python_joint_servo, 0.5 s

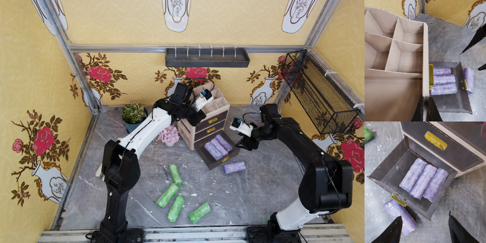R joints 2 91 72 -47 -28 -59, 363 -217 169, 34 47 -82, 89 -43 12, 60. L joints -33 117 113 -39 22 19, 432 -48 259, 38 -68 -63, -88 -48 0, 8. Camera -140 63 885, 65 -2 -76, -2 -100 1
right.servo_j([0.035, 1.596, 1.260, -0.825, -0.487, -1.024])
right.gripper.move(0.060)
left.servo_j([-0.568, 2.036, 1.964, -0.674, 0.382, 0.323])
left.gripper.move(0.008)

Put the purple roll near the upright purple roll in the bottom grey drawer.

right.servo_j([-0.176, 1.816, 1.376, -1.275, -0.629, -2.049])
right.gripper.move(0.062)
left.servo_j([-0.569, 2.046, 1.964, -0.652, 0.348, 0.292])
left.gripper.move(0.000)
